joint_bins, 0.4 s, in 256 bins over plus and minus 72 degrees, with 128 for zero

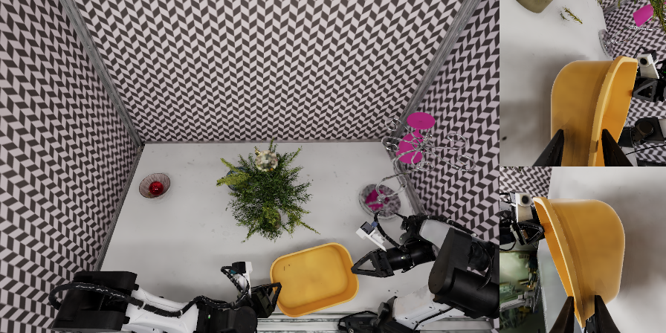R joints -26 91 42 -87 -47 -75, 141 -236 102, -11 88 -47, 39 -39 -83, 18. L joints -92 72 13 30 -40 -82, 96 4 91, 61 -70 -38, -12 -55 83, 36. Camera -95 52 881, 62 2 -78, 0 -100 -2

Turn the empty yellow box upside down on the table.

128 115 124 125 124 112 45 128 110 127 113 132 154 96
